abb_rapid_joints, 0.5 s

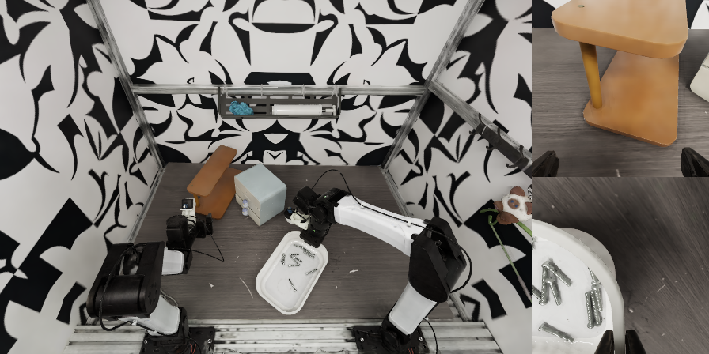R joints 40 99 77 -61 5 -14, 274 -103 104, 14 -1 -99, 79 -61 12, 7. L joints 3 88 20 47 5 1, 381 313 85, 92 -3 -38, -3 -100 1, 88. Camera -120 75 820, 69 -2 -72, -1 -100 2
T_ROB_R: MoveAbsJ [39.6,99.4,77.2,-61.3,5.3,-13.6], vmax, fine, tool0;
T_ROB_R: g_MoveTo 6.8;
T_ROB_L: MoveAbsJ [3.2,87.9,19.7,46.8,5.1,1.3], vmax, fine, tool0;
T_ROB_L: g_MoveTo 87.6;

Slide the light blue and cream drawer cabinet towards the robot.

T_ROB_R: MoveAbsJ [39.7,99.4,77.1,-60.7,6.6,-13.4], vmax, fine, tool0;
T_ROB_R: g_MoveTo 0.0;
